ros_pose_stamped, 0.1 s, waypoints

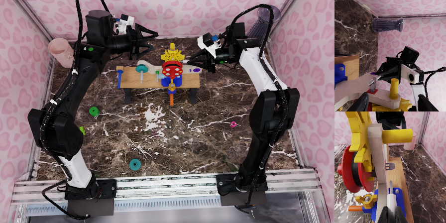R 447 -111 225, 3 96 -26, 100 -5 -4, 11. L 480 30 305, 29 -92 -27, 3 -27 96, 60. Camera 5 -2 879, 34 -1 -94, -4 -100 0
right_pose: {position: {x: 0.4470, y: -0.1109, z: 0.2254}, orientation: {x: -0.584, y: -0.539, z: -0.427, w: 0.431}}
right_gripper: {position: 0.0112}
left_pose: {position: {x: 0.4803, y: 0.0299, z: 0.3047}, orientation: {x: 0.791, y: 0.102, z: 0.107, w: 0.594}}
left_gripper: {position: 0.0602}

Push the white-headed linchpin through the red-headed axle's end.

right_pose: {position: {x: 0.4441, y: -0.1077, z: 0.2397}, orientation: {x: -0.574, y: -0.551, z: -0.437, w: 0.420}}
right_gripper: {position: 0.0000}
left_pose: {position: {x: 0.4801, y: 0.0305, z: 0.3048}, orientation: {x: 0.790, y: 0.103, z: 0.107, w: 0.595}}
left_gripper: {position: 0.0604}
